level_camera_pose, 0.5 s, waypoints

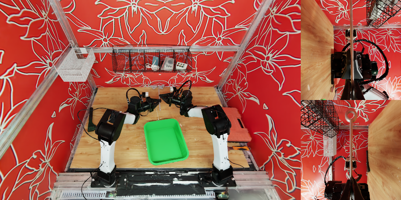R 70 694 623, -93 -1 37, -1 100 1, 3. L 57 694 577, 90 1 43, 2 -100 -1, 4. Camera 873, -1 76 64, 100 1 0
R517674406407499537499600501003 L514674394590501543502400499004

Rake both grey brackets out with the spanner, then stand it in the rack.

R517674406407500537500600501057 L514674394590501543502400499000
